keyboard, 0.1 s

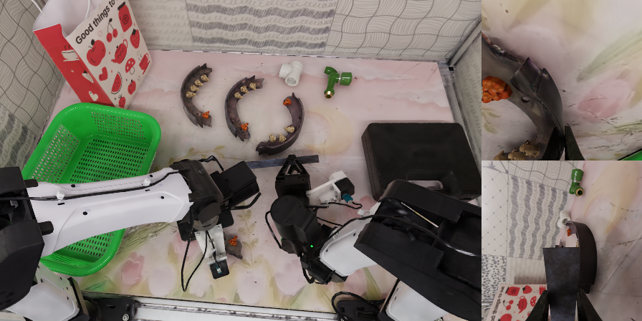R 106 620 304, 7 20 98, 25 95 -21, 26. L -88 674 186, -8 99 9, -94 -5 -33, 5. Camera 711, -1 89 45, 100 2 0

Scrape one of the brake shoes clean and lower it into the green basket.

R> x26 L> x5
